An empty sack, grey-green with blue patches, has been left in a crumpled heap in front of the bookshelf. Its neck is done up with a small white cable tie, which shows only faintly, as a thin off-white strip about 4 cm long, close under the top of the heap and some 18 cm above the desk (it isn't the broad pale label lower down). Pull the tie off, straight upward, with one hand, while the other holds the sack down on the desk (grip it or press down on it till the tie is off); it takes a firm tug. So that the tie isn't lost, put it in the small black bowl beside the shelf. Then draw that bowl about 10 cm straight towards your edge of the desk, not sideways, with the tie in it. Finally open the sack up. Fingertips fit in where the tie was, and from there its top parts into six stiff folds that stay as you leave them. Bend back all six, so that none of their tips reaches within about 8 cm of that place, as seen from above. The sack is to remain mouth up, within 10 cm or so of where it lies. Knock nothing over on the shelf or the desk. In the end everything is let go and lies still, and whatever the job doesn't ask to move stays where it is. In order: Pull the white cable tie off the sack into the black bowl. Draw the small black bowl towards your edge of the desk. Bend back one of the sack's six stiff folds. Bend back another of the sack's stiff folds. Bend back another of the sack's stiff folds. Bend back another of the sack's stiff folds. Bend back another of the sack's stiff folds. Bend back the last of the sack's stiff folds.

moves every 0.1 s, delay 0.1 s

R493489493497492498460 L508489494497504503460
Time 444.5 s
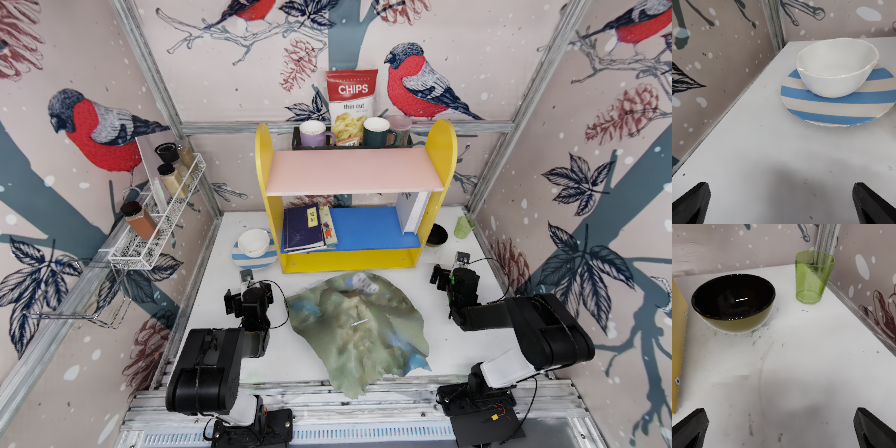C548 R605703382525539589597496475093 L427700361453533582588519543092

R485479486494485496460 L516477488494507507460
R479468480493479495460 L523466483492511510460
R477469477490476494470 L525466480490511512460
R475479475486474492480 L523477477486511513460
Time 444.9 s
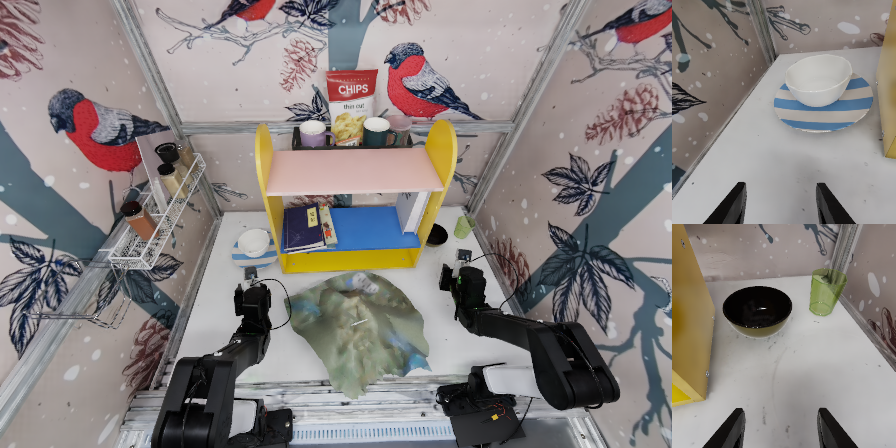C548 R600692378512539591599493490030 L434689358459531586591525534024

R473483476484473492494 L523482477484510514476
R470485474484472492500 L523484475483510514494
R469485473484472492500 L524484474484509515500
R467486471485472492500 L524486471485509515500
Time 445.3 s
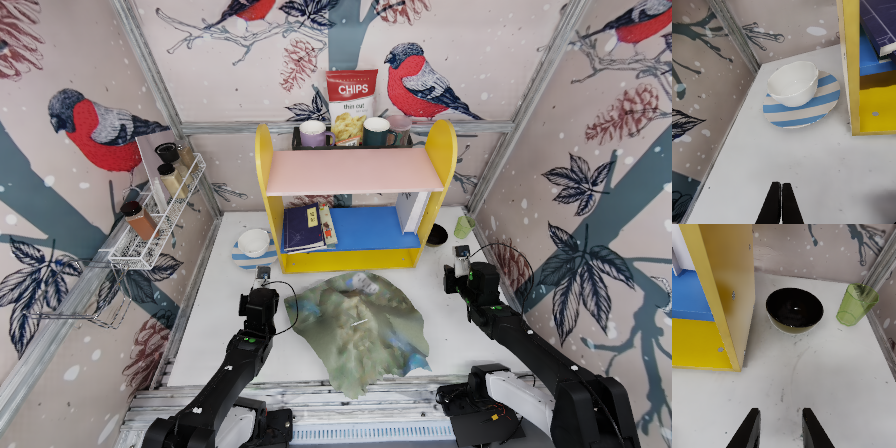C548 R594685372495547588598487513024 L442682352467535588591536520000

R464486470486472492500 L524489469485508516500
R462487469487472492500 L523491467486508516500
R460487468487472493500 L522490467487507516500
R472491476491480495500 L510494475490503512500
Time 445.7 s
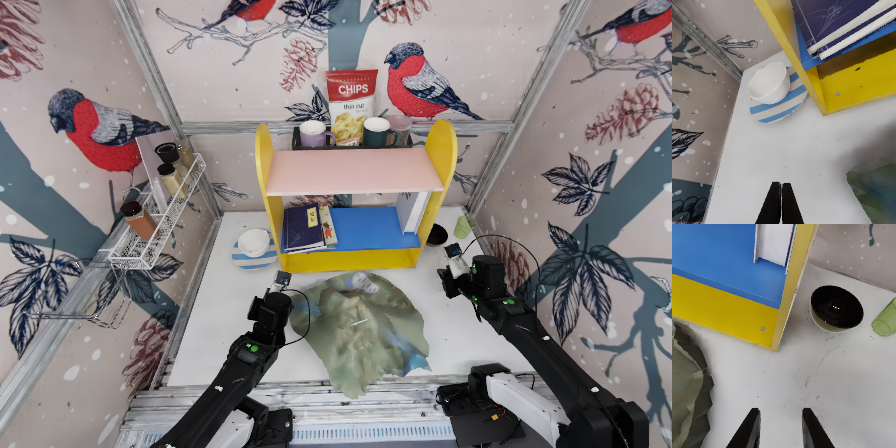C548 R584679365477558578590483539024 L455677344475542587587549501000

R473490476491480495500 L509493476491502512500
R470490475491479495500 L511491474492502512500
R474488481494482496500 L510490479495502509500
R472487480494481496500 L511489478495502509500
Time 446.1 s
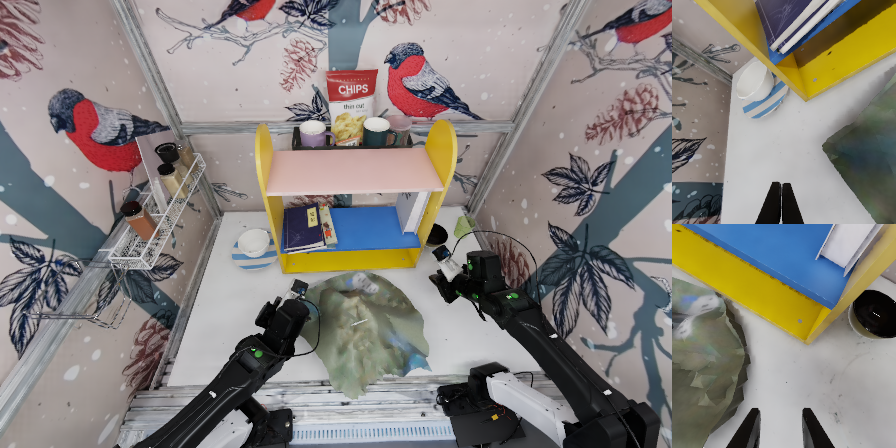C548 R574676358464567565578483560024 L465674336482548586579559484000

R471488476492480495500 L510490475493501511500
R476489481494483496500 L510490480495501509500
R474486479494482497500 L510487479496501509500
R473487476492480496500 L509490476494501511500
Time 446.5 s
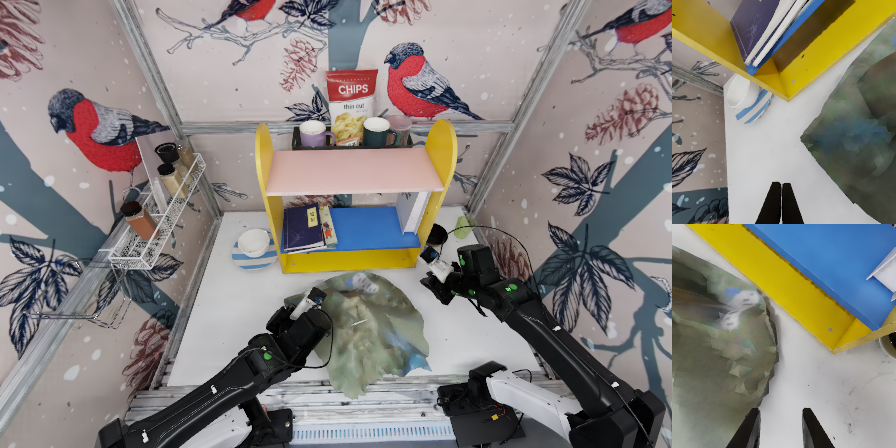C548 R567673353458572555566484573024 L471673331482552583573564476000

R476488480494483497500 L507488480497501508500
R474486479493482497500 L509487479497502509500
R473487475492480496500 L507488477496502511500
R477488479493483497500 L506488482497501509500
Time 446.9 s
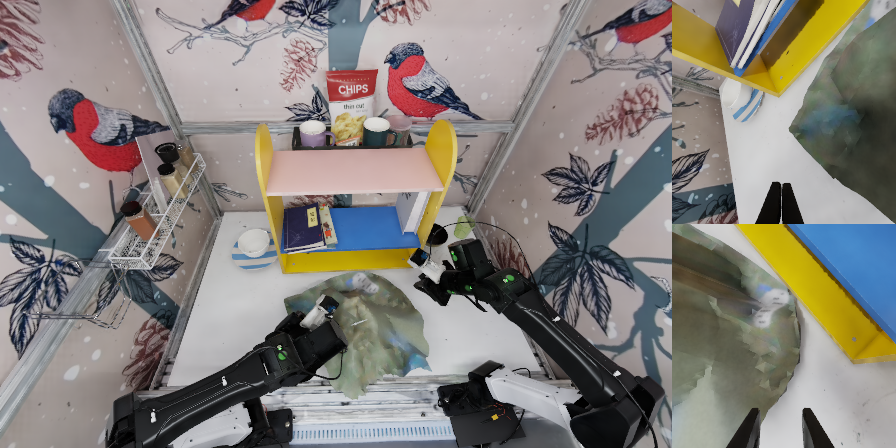C548 R559670349453577543553486583024 L478671325485556581567567466000

R475489478493482497500 L509488482497502510500
R473490474492480496500 L509488480496503511500
R464489471491476495500 L521488477495507513500
R462489470490474495500 L524490478494507513500
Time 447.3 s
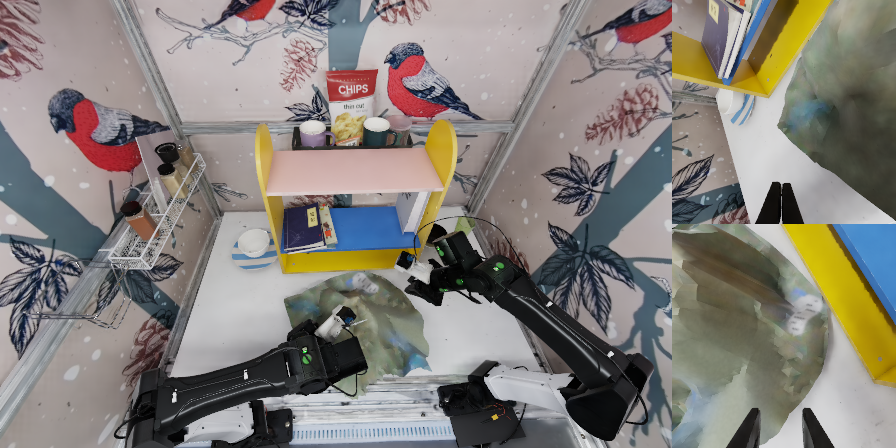C548 R548667343449582526533491594024 L489668317488560579556570455000

R464493470489475494500 L524495481493507513500
R465495470489475494500 L525498482492507514500
R464498469489474494500 L528501484491509514500
R464499469489474494500 L530503486491509514500
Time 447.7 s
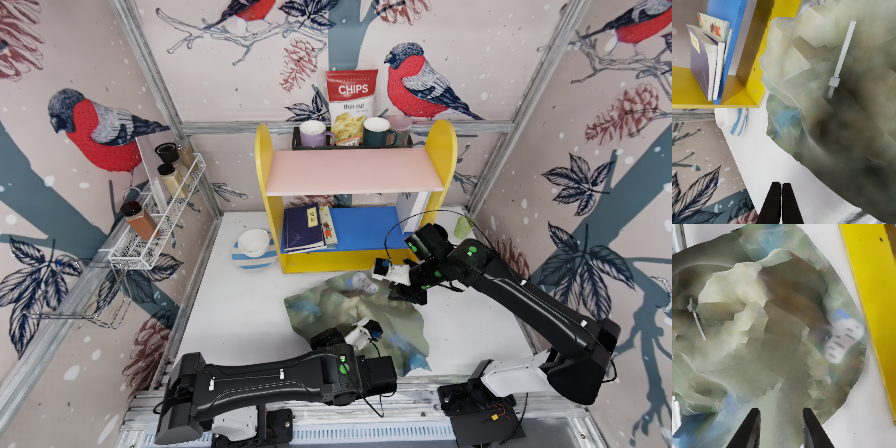C548 R535666336451587505508499600024 L501668312489565576543572445000

R467500471489475495500 L529505489491510514500
R472500473490478496500 L525505491492509513500
R479499476491481496500 L520504492493509512500
R488498480493487497500 L510501494495506510500
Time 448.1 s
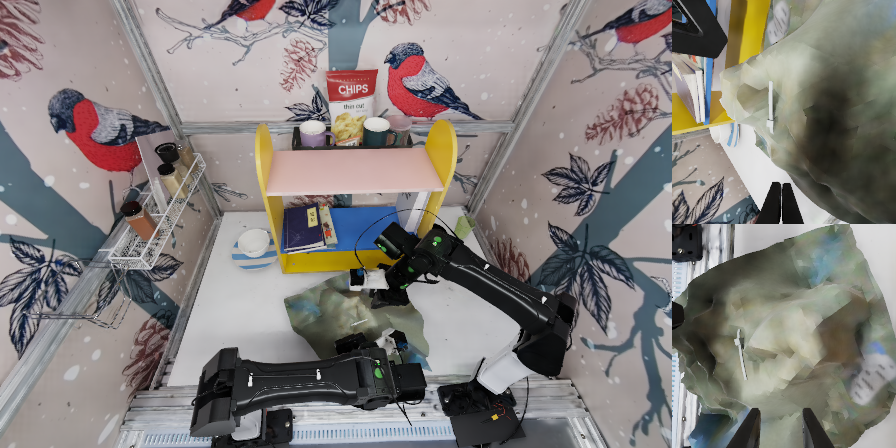C548 R524667330457589488486507599024 L513671309489570571532570436000

R491497482493489498500 L507500495496506509500
R492498483493490498500 L505499496497505509500
R490497485493490498500 L506500496497505509500
R490498485494491498500 L506500496497504508500
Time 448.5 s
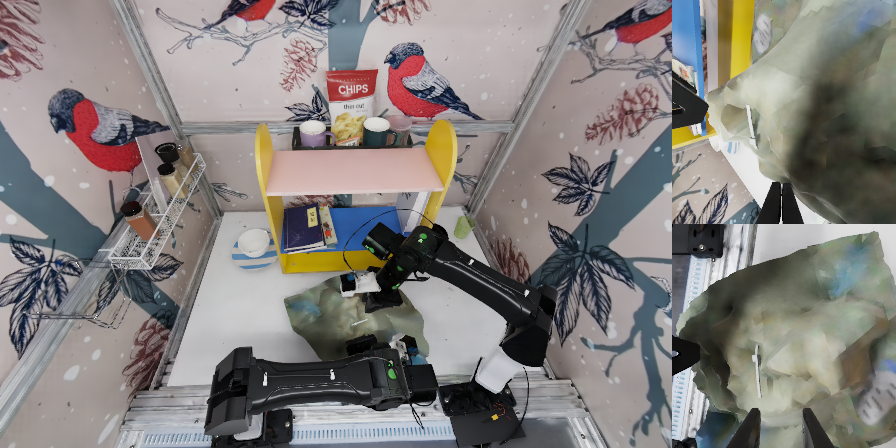C548 R520667328460590481477510597024 L517672308490572569525569432000

R493498485494491498500 L504500497497504508500
R494498485494492498500 L503499497498503507500
R494498487494492499500 L502499497498503507500
R494498487494493499500 L502499497498503507500
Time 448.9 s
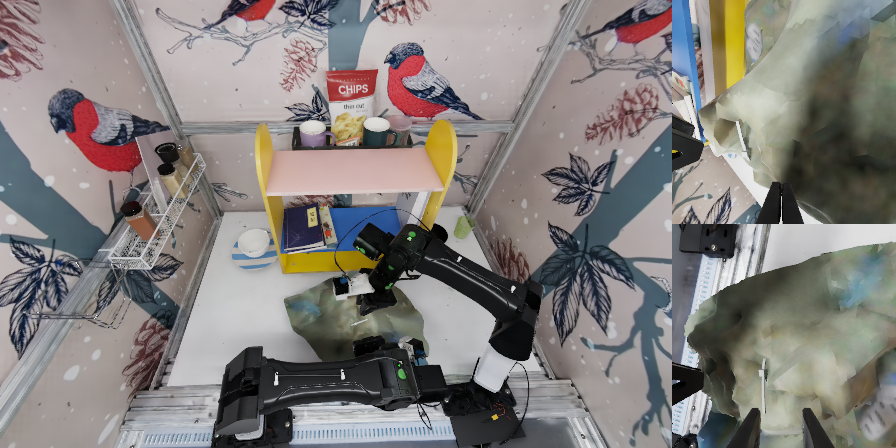C548 R517667326463590477472513595024 L520673307490573568522568430000

R496498487495494499500 L500499497499503507500
R498497488495495499500 L497498498499502506500
R500497489496496499500 L495497498500502506500
R500497491496497499500 L494497499500501505500
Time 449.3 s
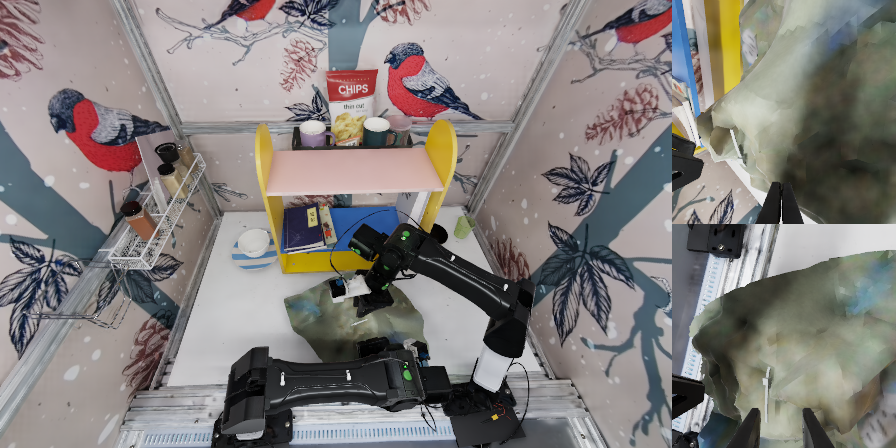C548 R516667325464590475469514594024 L522673307490574567519567429000

R500498491496498499500 L494497499500501505500
R500498492496498500500 L494497499500501505500
R500499493497498500500 L495497500500501504500
R501499495 L497498500
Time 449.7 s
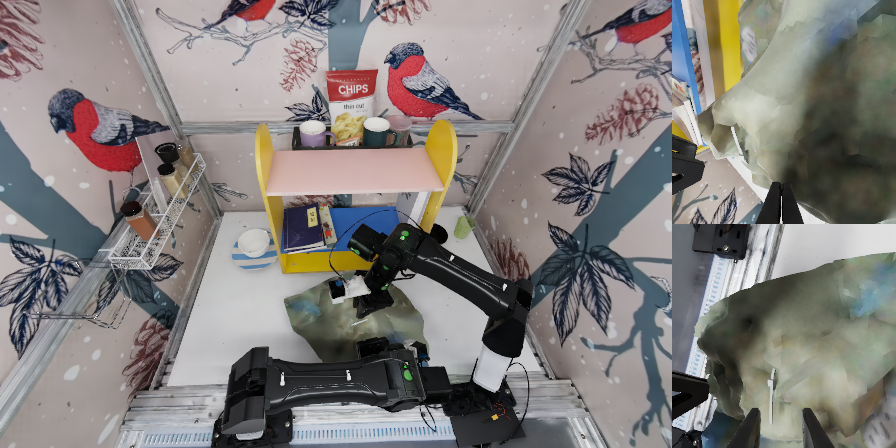C548 R516667324464589472468516593024 L521672307488574567517568428000

R500499497 L498499500
hold
hold
hold
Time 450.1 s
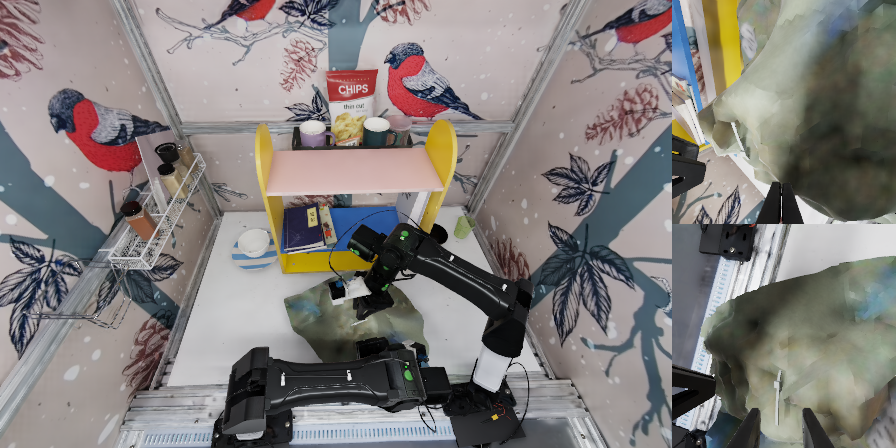C548 R516667323464589471467517593024 L520672306487573567515568428000

hold
R500514496 L503512506499500503500
R499528491 L504525512497500506500
R497535489 L504533512497499506500
R491528492502501502500 L502536510497499504500
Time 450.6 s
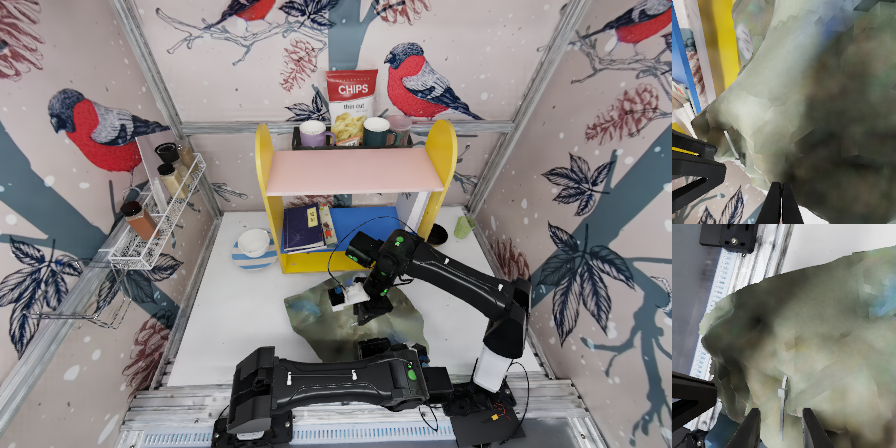C548 R517676320470590467466522591024 L521677308484573566511568427000

R488511499504502505500 L499539498492498503500
R492509500503503503500 L498543488486497502500
R497504501502503502500 L497541487486496502500
R498503501502503502500 L496553480480495503500
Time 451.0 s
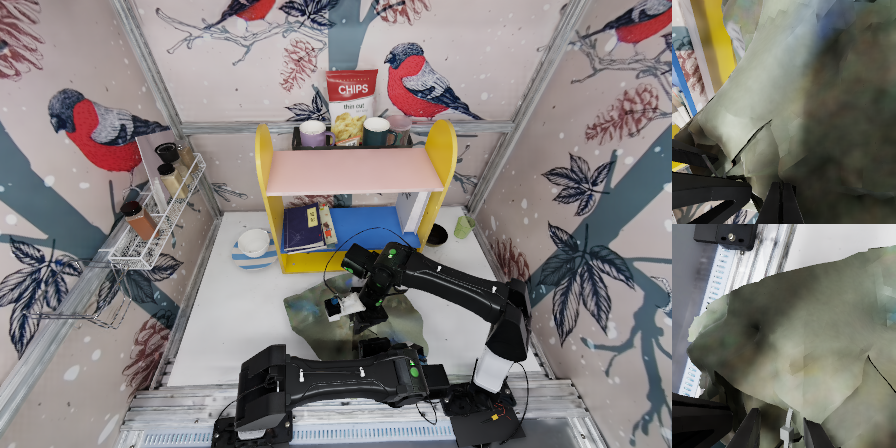C548 R514679319467589469465519592024 L521680310482572567508569428000

R499503500502502502500 L494566473473493505500
R499503500502502501500 L495565473473493504500
R500502500502502501476 L496563473474493504500
R500501500502502501476 L496562473474493504500
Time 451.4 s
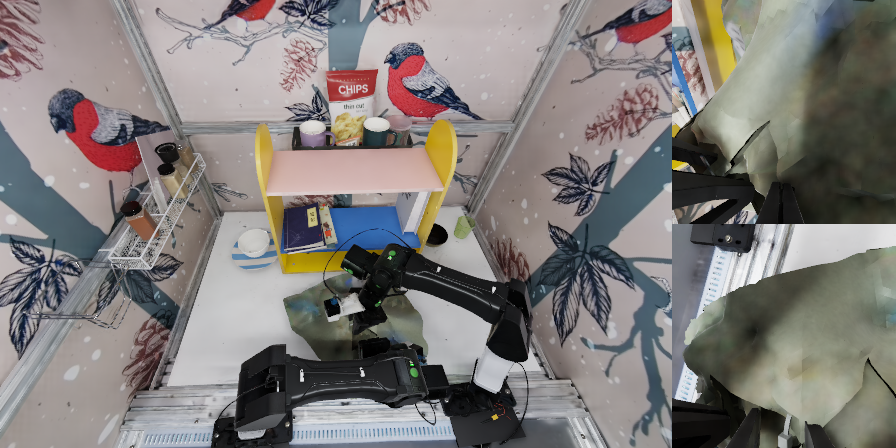C548 R513680319465589470465518592017 L521680310482572567508569428000

R502501497500502500491 L496562473474493504500
R504502496499502499492 L496562473474493504500
R504502497499502499492 L496562473474493504500
R504502497499502498492 L496562473474493504500
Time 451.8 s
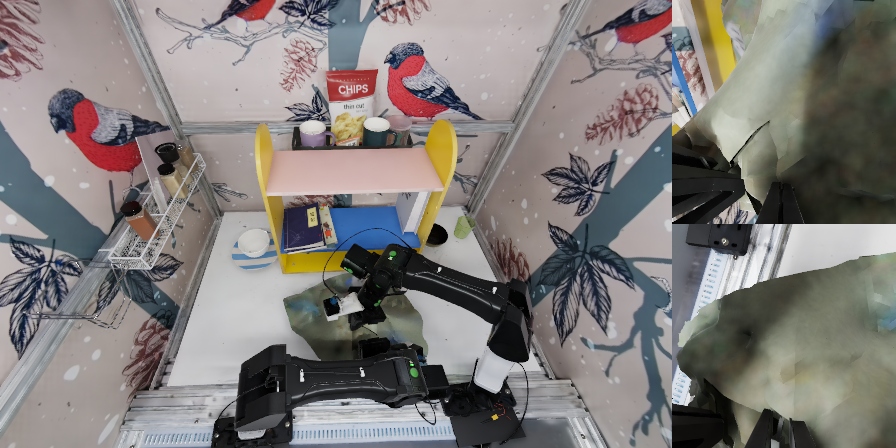C548 R513680320464589471464516592009 L521680310482572567508569428000

R503493497500503499492 L496562473474493504500
R502484497501503500492 L496562473474493504500
R502476498502502502492 L496562473474493504500
R501467498502502503492 L496562473474493504500
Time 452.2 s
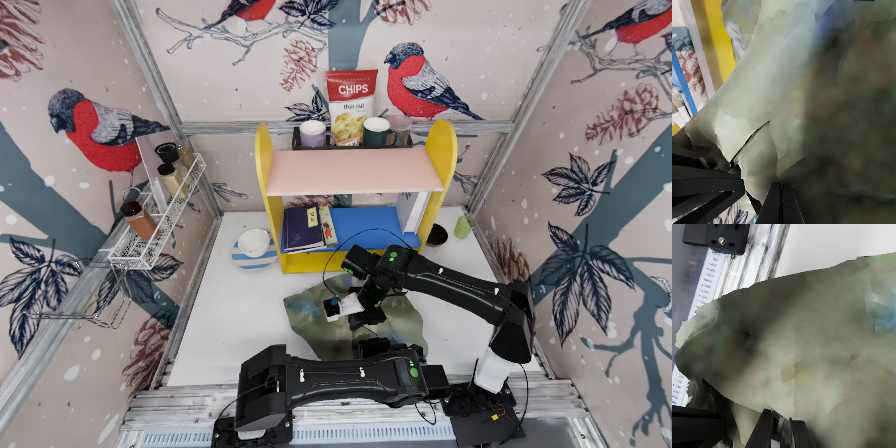C548 R513679320464589473465514593009 L521680310482572567508569428000

R501460498502502505492 L496562473474493504500
R501457498502502506493 L496562473474493504500
R501462500503500506493 L496562473474493504500
R500467502504500506493 L496562473474493504500
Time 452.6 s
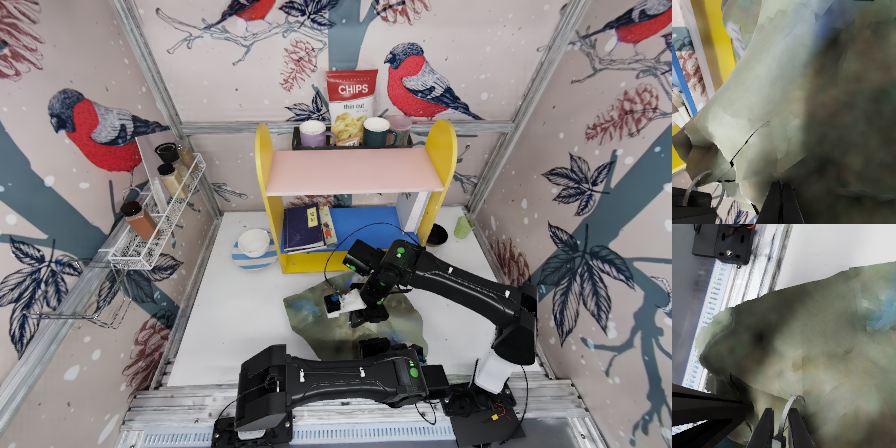C548 R513671319462589474467513594007 L521680310482572567508569428000

R500471502504499506493 L496562473474493504500
R500478502503499505493 L496562473474493504500
R500478503504499505493 L496562473474493503500
R499479504504498505493 L496562473474493504500
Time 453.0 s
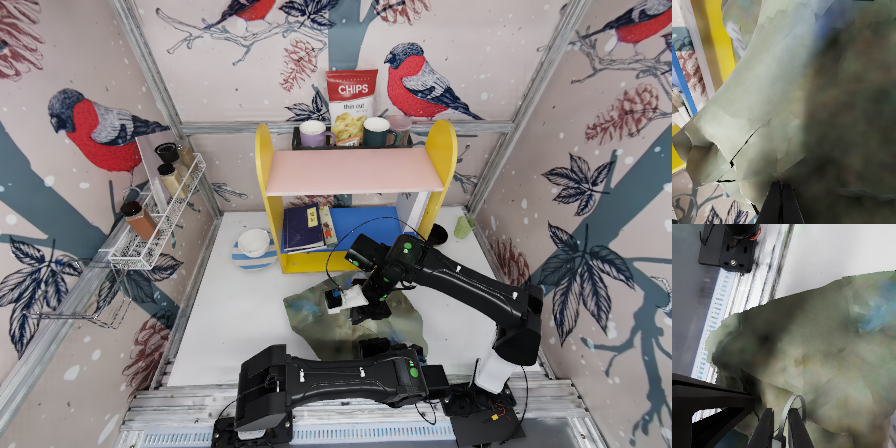C548 R513666318460588475468512594007 L521680310482572567508569428000

R499477504504498506493 L496562473474493504500
R498477504505498506493 L496562473474493504500
R498479504505498505494 L496562473474493503500
R498480504505498505494 L496562473474493503500
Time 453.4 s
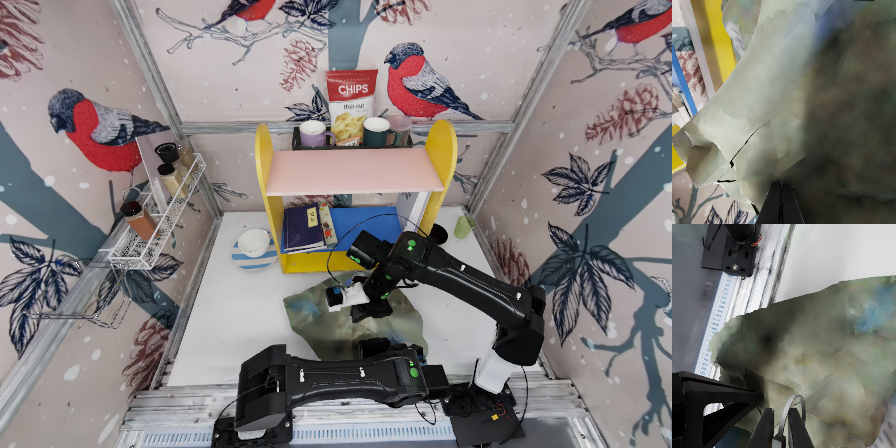C548 R513662318459588476468511594007 L521680310482572567508569428000

R499484505504498505494 L496562473474493504500
R499488505504499504494 L496562473474493504500
R499490505504499504494 L496562473474493504500
R499489506504499504494 L496562473474493504500
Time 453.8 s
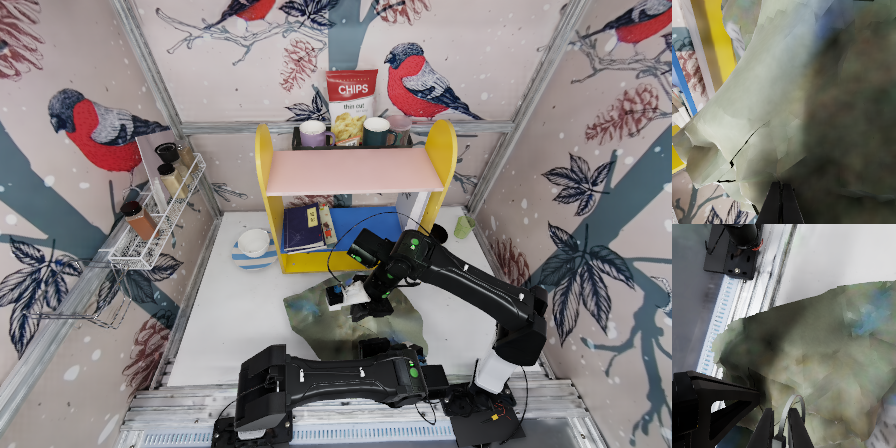C548 R513661318458588476468510594007 L521680310482572567508569428000

R499490506504499504494 L496562473474493504500
R499489506504498504494 L496562473474493504500
R499490505504499504494 L496562473474493504500
R500491505503499503494 L496562473474493504500
R500496503502499502494 L496562473474493504500
R500498503 L496562473474493504500
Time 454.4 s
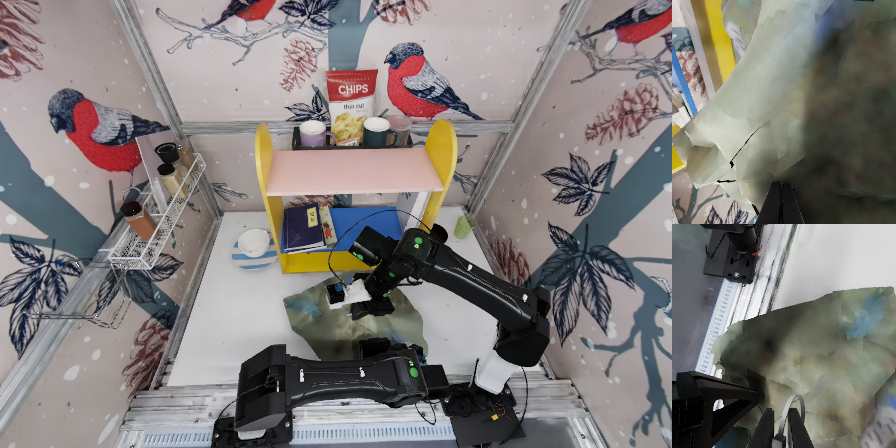C548 R512658318456587478467507594007 L521680310482572567508569428000

R500501502 L496562473474493504500
R500501502 L496562473474493504500
L496562473474493504500
L496562473474493504500
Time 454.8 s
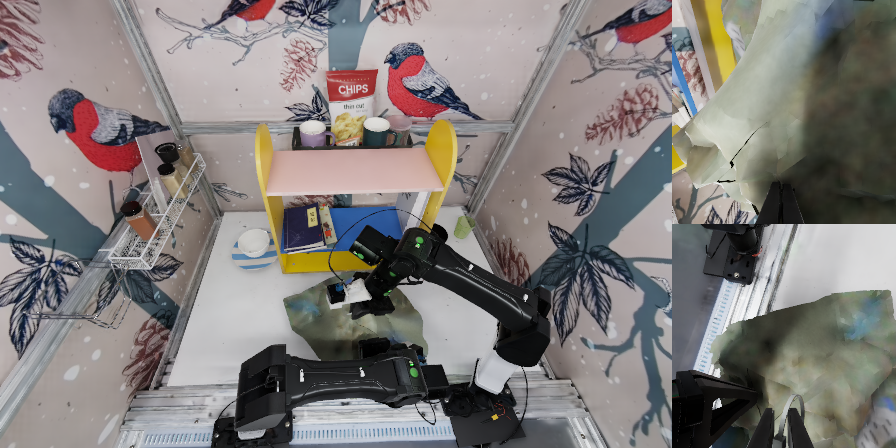C548 R512658319455587478466506594007 L521680310482572567508569428000

L496562473474492504500
L496562473474493504500
L496562473474493504500
R513503506501505500494 L497551477478493502500
R527504511501510500494 L497540481482494501500
R539506515501514500494 L498530486485495500500
R528503511501511500494 L497531486485495501500
R526505511501511500494 L498521489489496499500
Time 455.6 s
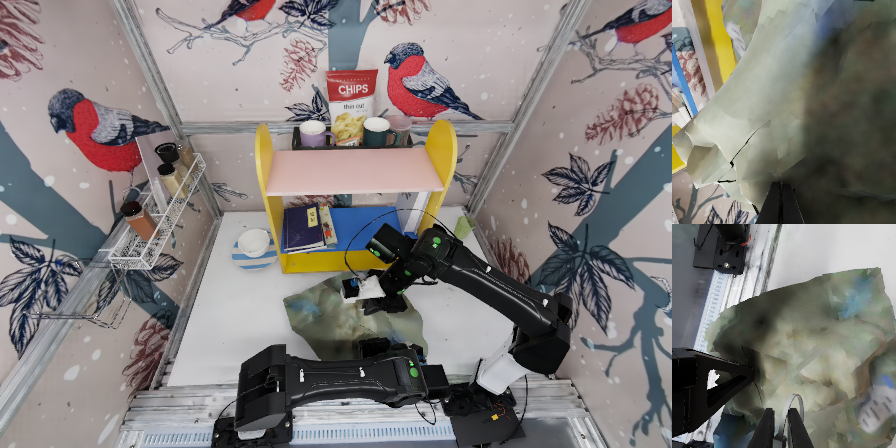C548 R523658322452587485476504597007 L521680310482571568508570429000

R527509513500512500494 L499511493493497498500
R536513515499515499494 L500500497497498496500
R527508513499512499494 L500501497497498496500
R526506512500512500494 L501492495497497493500
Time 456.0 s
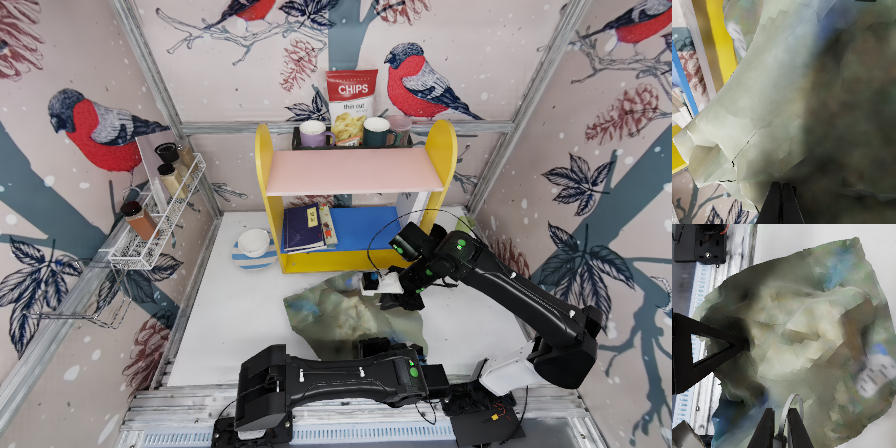C548 R534659327450586492489503599007 L521680310482571568508570429000

R528509513499512500494 L501484492497495490500
R536514515498514499494 L502475490498494487500
R526509512499511499494 L500478492499495489500
R524508510499510500494 L496481495499493489500
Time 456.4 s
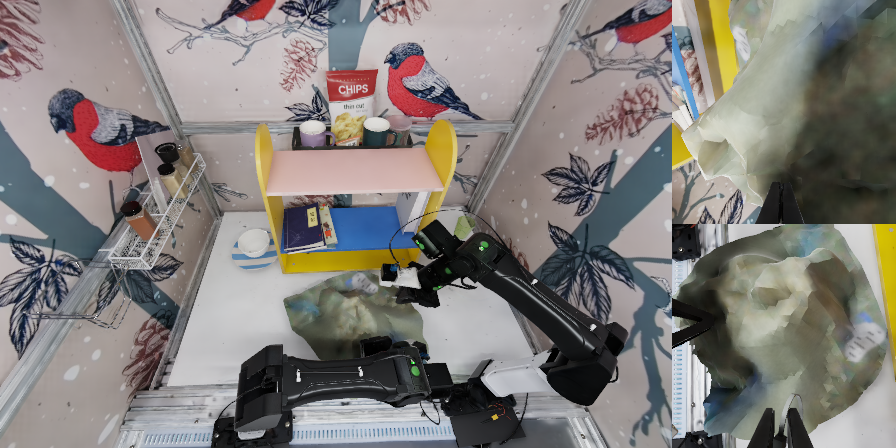C548 R544661332449586501505502600007 L523675308486573566515568428000

R527511512499510500494 L493485499498491489500
R536514516499513500494 L493485501497489487500
R525510511499508500494 L495487501498491488500
R522510509499507501494 L494487503498489487500
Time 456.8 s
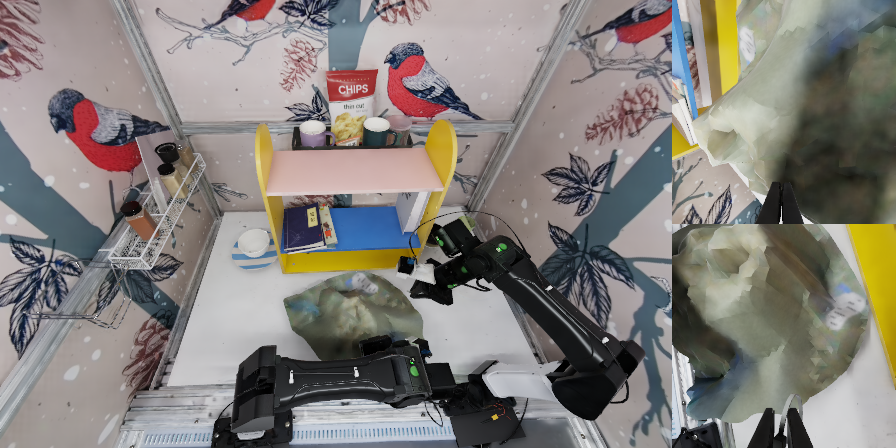C548 R555663337451587509520501598007 L523673308487575565524566429000

R524511511499508502494 L493489504497488487500
R532514515498511502494 L493488505497487486500
R522510511499507502494 L494489504497490488500
R520510511499506502494 L494489504497490488500
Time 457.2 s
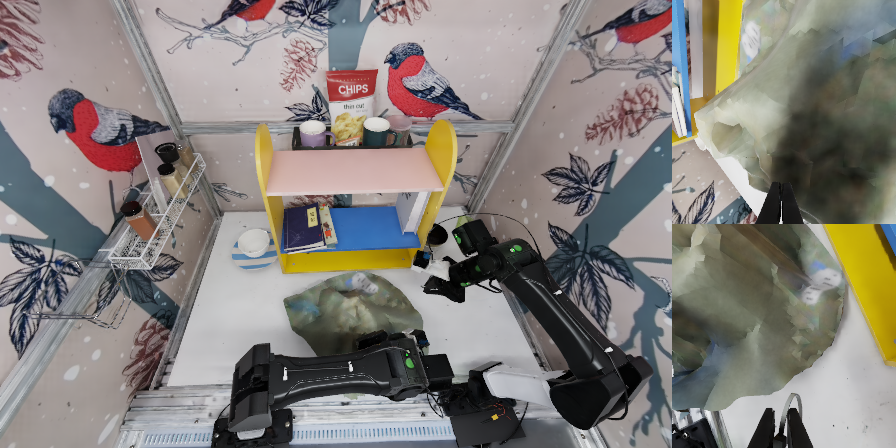C548 R566666342452586516533500595006 L522671309488577562535562430000

R522512513499507502494 L495490504496489488500
R530515517499511502494 L495490506495487487500
R521512512499507502494 L495491504496489489500
R519512512500506503494 L495491504497490488500
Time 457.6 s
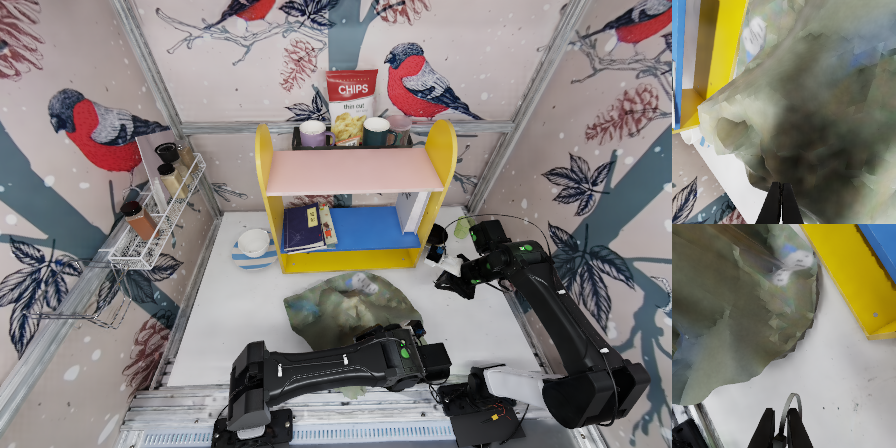C548 R574668346454586522542499591006 L521670310488580559545557431000

R522512515500508503494 L494492503497489487500
R529515519499511503494 L494490505496488485500
R520512515499508503494 L496491505497490487500
R518514516498507503494 L498492504497490487500
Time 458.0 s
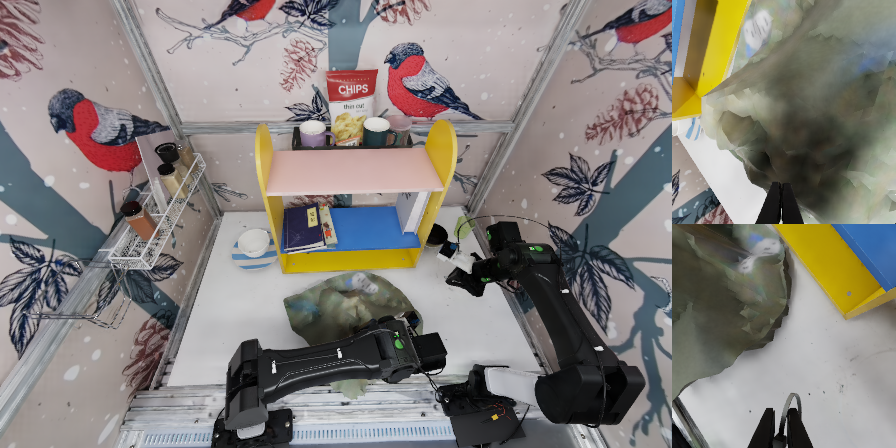C548 R585671352458585530555497583006 L519669312489583555555551434000

R521517519498508504494 L499492504497489487500
R527519524498512504494 L499491506496488485500
R520516518498509503494 L499490505497490487500
R515516522499509503494 L499490505496489487500
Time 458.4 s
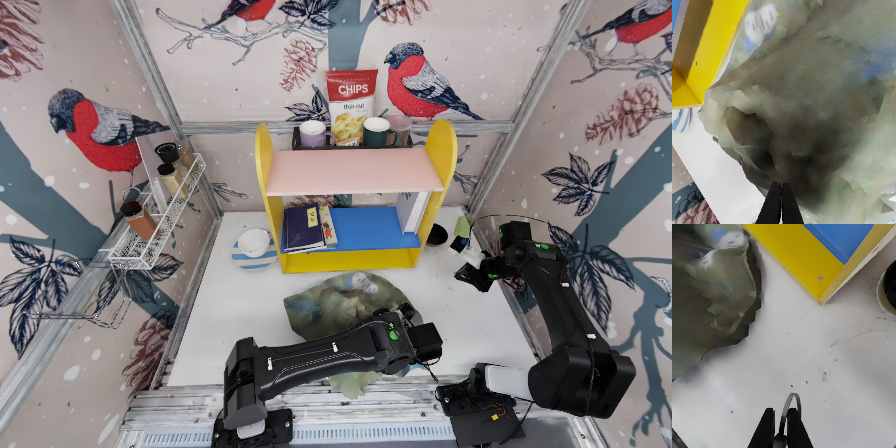C548 R593674357460585535563498577006 L519669313490585552563546437000

R516516527499511504494 L500490505496489487500
R519519531499514504494 L499491506495487487500
R519521537498517504494 L497492506495487487500
R515520541499518503494 L497493505495487487500
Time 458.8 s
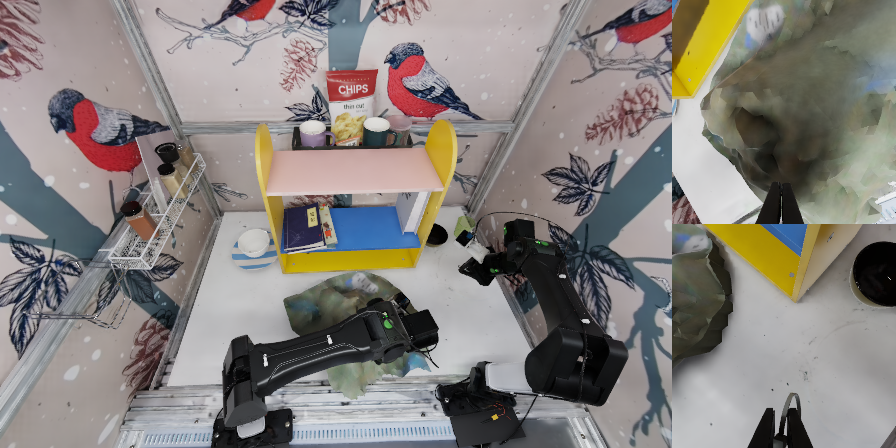C548 R599677366464584541572497569006 L519667315493587548573537443000

R514520542499519503494 L497494505495487487500
R510518546500519502495 L497492505495487487500
R507515549501520502495 L498491506495487486500
R503513553501520502495 L498490506495487486500
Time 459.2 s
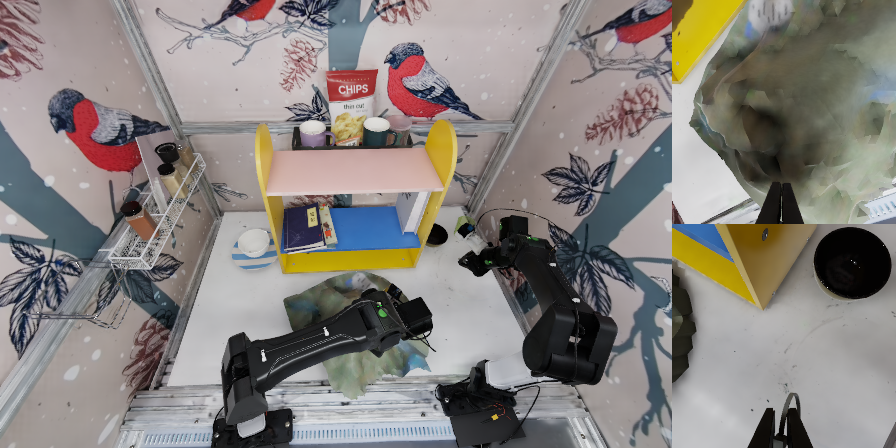C548 R603684377470584545583500555006 L517667316493590543581530450000

R502507541502515501495 L499491504496490489500
R501506542502515501495 L500491504497490489500
R500508543502516501495 L499492504496489489500
R497511551502518501495 L497494505495488489500
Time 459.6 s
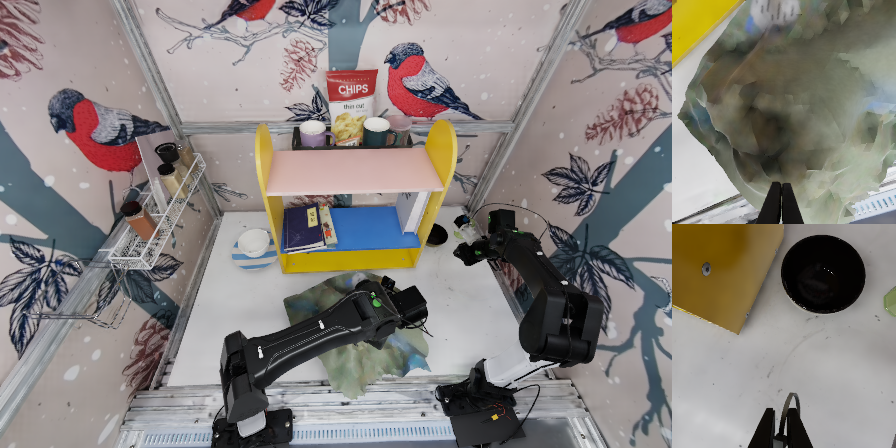C548 R603686389477583550590499543006 L517667318496592539587522456000

R498510539501514501495 L498494505496490490500
R499510540501515501495 L499494504497490490500
R500509543502516501495 L499493504497489488500
R498510549502517500495 L499492506497488487500
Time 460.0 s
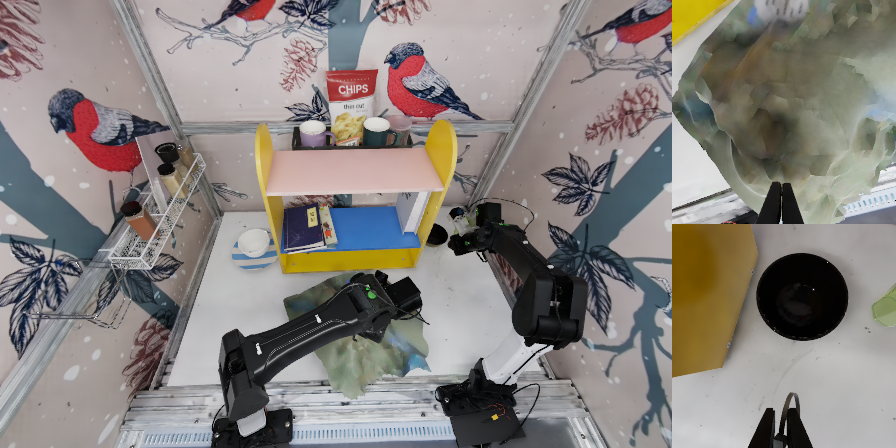C548 R603688400483583553595499531006 L516667319497594534592516464000

R497511539501514501495 L499492506498490488500
R498511533501513501495 L500492504498491489500
R500509529501512501495 L501492503499492489500
R499509529501511500495 L501493504499493490500
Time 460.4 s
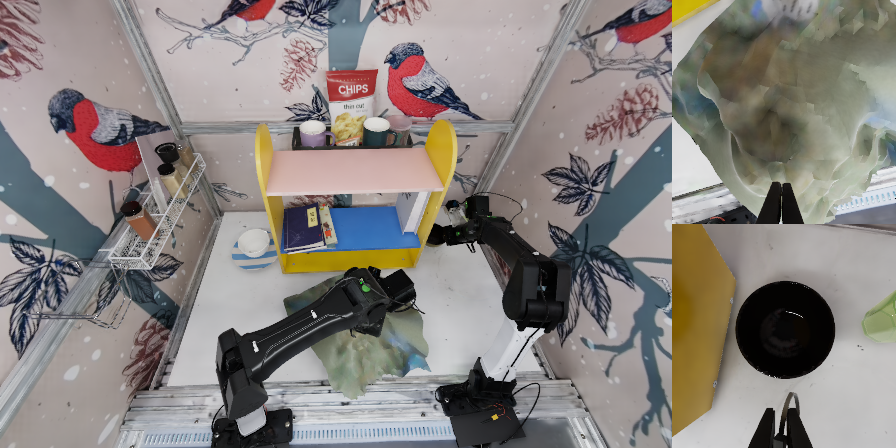C548 R602690409489583555598500521006 L515667320499595531595511470000

R497510526501509500495 L501492504499493490500
R496510521501508500495 L501493504499494491500
R497509518501507500495 L501493503500494491500
R497508518501506500495 L501493503500495492500
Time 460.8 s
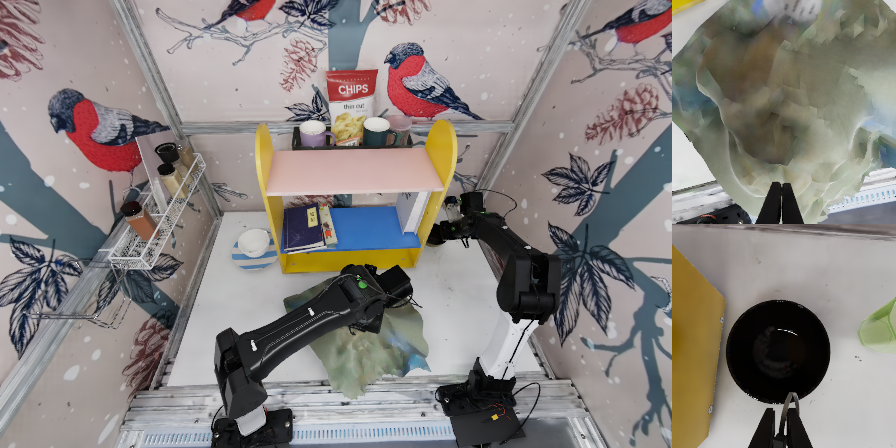C548 R602692415493582556599500513006 L515667321501596529597507475000

R497508518501506500495 L501493503501495492500
R497509518500505500495 L500493503500495492500
R496510517500505500495 L500493503500495492500
R496510513500504500495 L499494503500496493500
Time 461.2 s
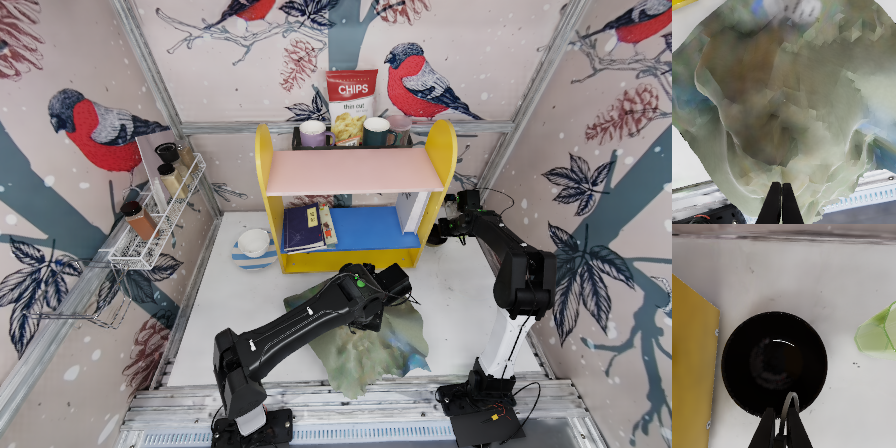C548 R602692419495582558600499509006 L515666322503596529597503478000

R496510508499503500495 L499495502501497495500
R496509506 L500498501500498497500
R497509506
R496509506
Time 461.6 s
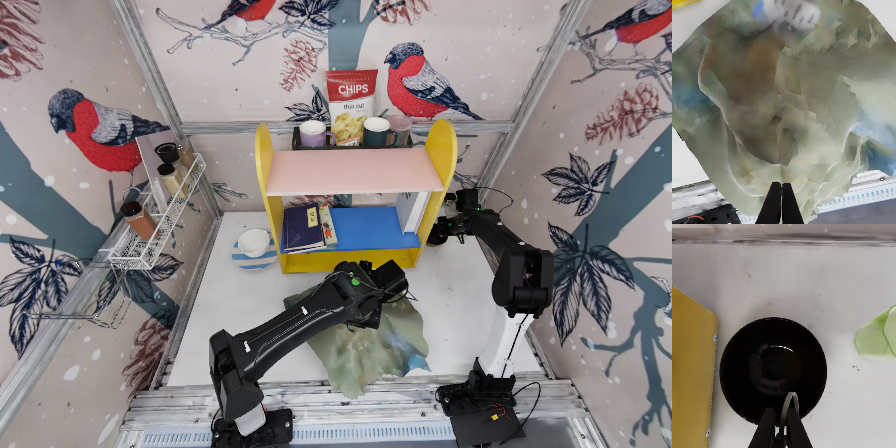C548 R602692419496582558600499508006 L515665322505595529598501479000

R496509506
R496509505
R498505504
R500501503
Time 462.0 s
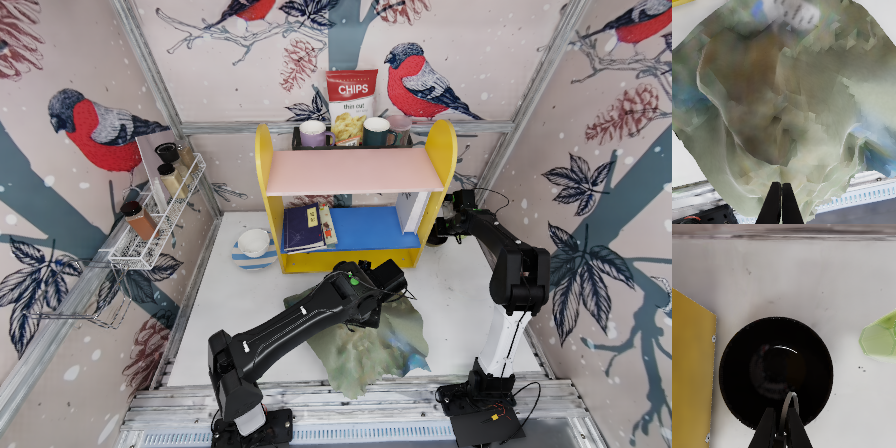C548 R601695420496583556600500507006 L515665322507595529598499480000

R501497503
R501498502
R501498501
hold
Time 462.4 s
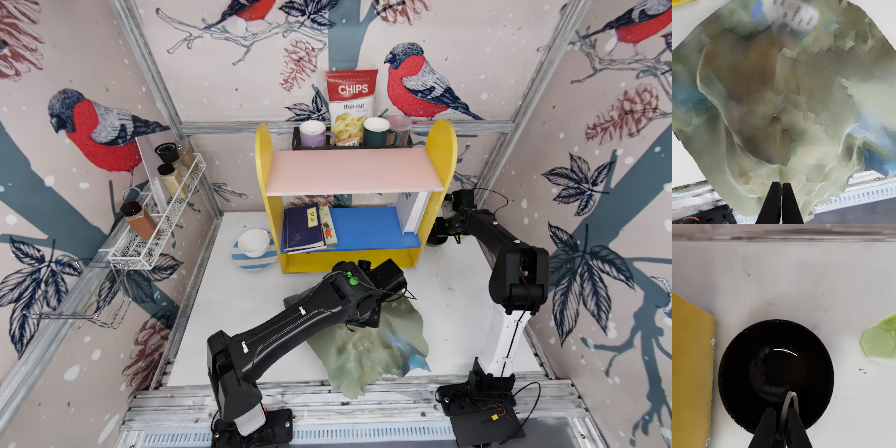C548 R601694421497582557600499507006 L515665322507595529598499480000

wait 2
R499509505498505504506
R498519510495511507500
R497529514493515510500
R496537511490518511500
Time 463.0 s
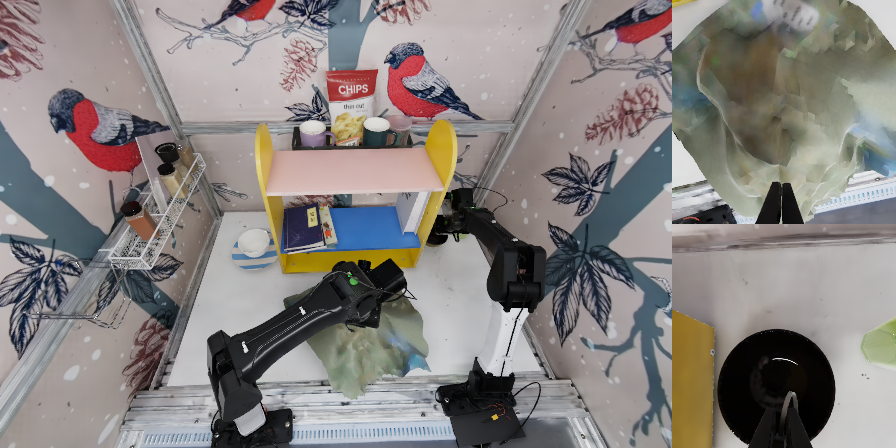C548 R601696424497582557600503501006 L515665322507595529598499480000

R495539506489516510500
R495537504491513509500
R496535502493509506500
R497534501495505504500
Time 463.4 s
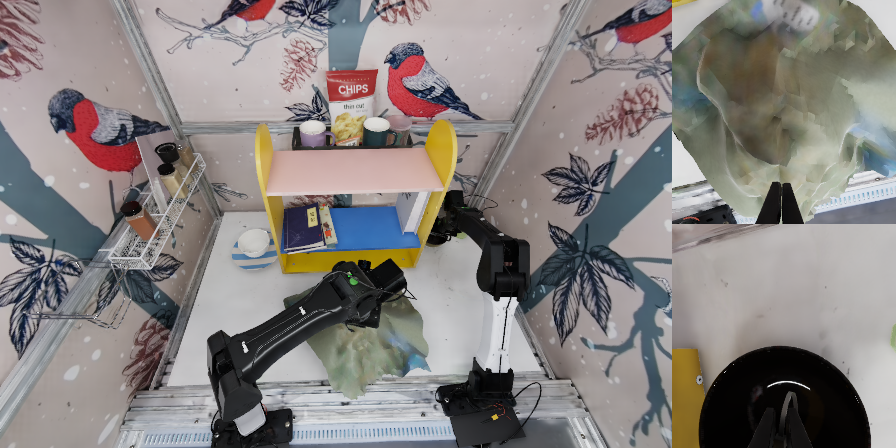C548 R600707429497586551598512486006 L515665322507595529598499480000

R498523501497503502525
R498512501499501501525
R497504500500500501515
R498502500
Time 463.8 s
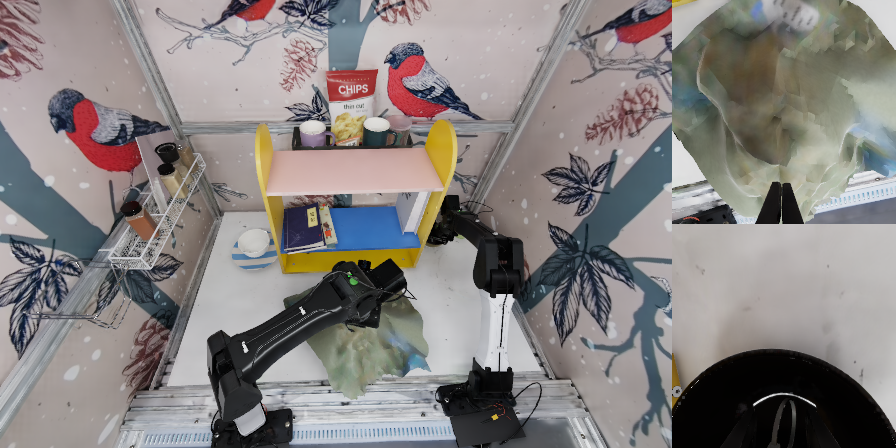C548 R600713429497587549598513482029 L515665322507595529598499480000

R498503498
R497503497
R498483489
R499462480
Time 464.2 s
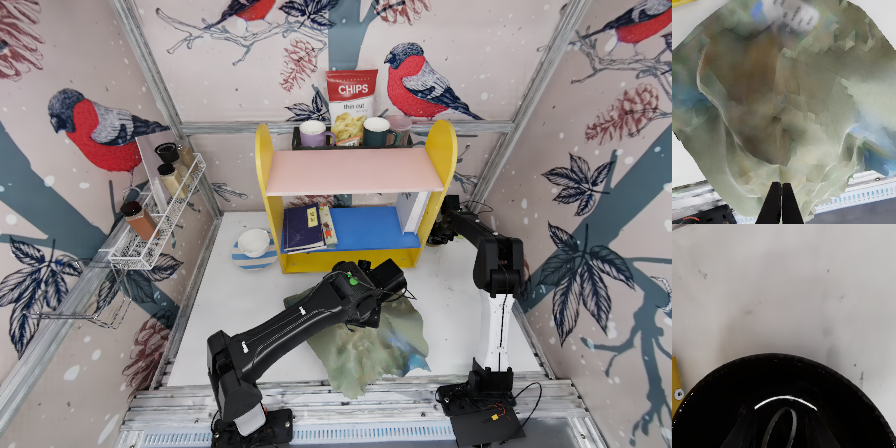C548 R600713430497587550597513482029 L515665322507595529598499480000

R509456472499503502510
R520451468502507504510
R526459469503508505506
R534482473502511507500
